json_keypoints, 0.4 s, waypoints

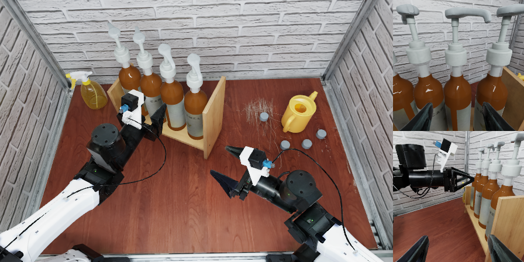R 220 -75 296, 55 84 2, 84 -55 -1, 70. L 385 109 323, 90 -44 -1, -44 -90 -2, 59. Camera -49 -22 892, 52 2 -86, -2 -100 -3
{"right": {"points": [153.9, -175.1, 293.7, 181.7, -50.0, 297.0, 257.3, -99.4, 295.8]}, "left": {"points": [277.2, 161.5, 323.9, 367.7, 73.3, 322.3, 402.5, 144.5, 324.1]}}

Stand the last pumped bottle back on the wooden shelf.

{"right": {"points": [153.9, -175.2, 293.9, 181.2, -49.7, 297.2, 257.8, -99.7, 295.9]}, "left": {"points": [268.3, 166.1, 327.1, 359.1, 78.0, 327.5, 393.8, 150.1, 327.9]}}
